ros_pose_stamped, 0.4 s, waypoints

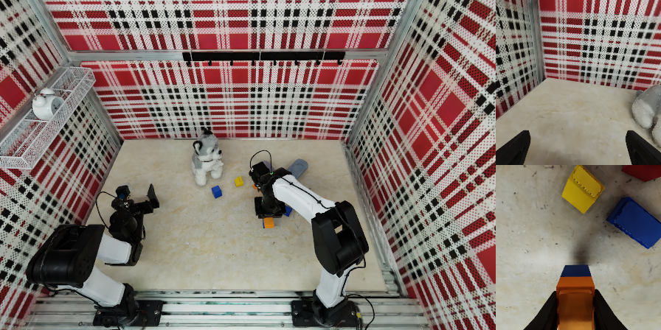R 299 -140 80, 7 2 -100, 7 -100 -2, 30. L 370 333 141, 98 18 -3, 18 -98 6, 95. Camera -119 -73 887, 63 1 -78, 0 -100 -1
right_pose: {position: {x: 0.2990, y: -0.1405, z: 0.0804}, orientation: {x: -0.999, y: -0.033, z: -0.036, w: 0.009}}
right_gripper: {position: 0.0297}
left_pose: {position: {x: 0.3696, y: 0.3331, z: 0.1409}, orientation: {x: -0.712, y: -0.088, z: -0.695, w: 0.042}}
left_gripper: {position: 0.0946}

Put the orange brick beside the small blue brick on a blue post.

right_pose: {position: {x: 0.2846, y: -0.1764, z: 0.0851}, orientation: {x: -0.983, y: 0.169, z: -0.062, w: -0.039}}
right_gripper: {position: 0.0000}
left_pose: {position: {x: 0.3697, y: 0.3331, z: 0.1411}, orientation: {x: -0.712, y: -0.088, z: -0.696, w: 0.042}}
